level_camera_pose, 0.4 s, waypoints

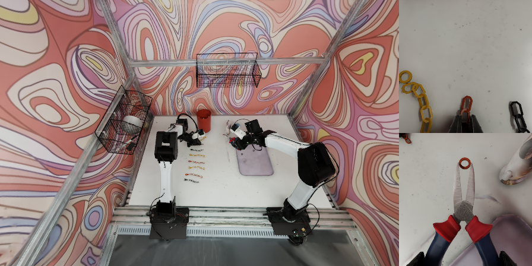R 205 782 552, -43 79 44, 68 -3 73, 66. L -34 866 607, 70 71 5, 9 -1 -100, 9. Camera 880, -3 78 63, 100 4 0
R551696388457579544568497573066 L491717402570571505509499400009

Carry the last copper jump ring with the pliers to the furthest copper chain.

R538700389448581528547500588060 L491716402570571505509498400005
